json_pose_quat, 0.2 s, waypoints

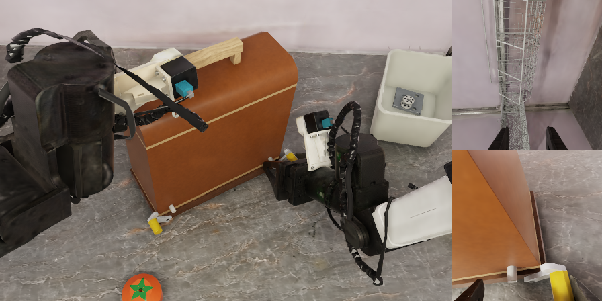R 410 -138 43, 73 49 -48, 41 -87 -26, 69. L 363 137 335, 98 14 -14, -13 -9 -99, 30. Camera -29 0 681, 59 -4 -81, -2 -100 4
{"right": {"position": [0.410, -0.138, 0.043], "rotation": [0.218, -0.852, -0.125, -0.460], "gripper": 0.069}, "left": {"position": [0.363, 0.137, 0.335], "rotation": [0.481, -0.588, 0.475, -0.444], "gripper": 0.030}}

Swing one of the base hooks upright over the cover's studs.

{"right": {"position": [0.398, -0.124, 0.056], "rotation": [0.176, -0.835, -0.177, -0.490], "gripper": 0.070}, "left": {"position": [0.364, 0.136, 0.335], "rotation": [0.480, -0.587, 0.476, -0.444]}}
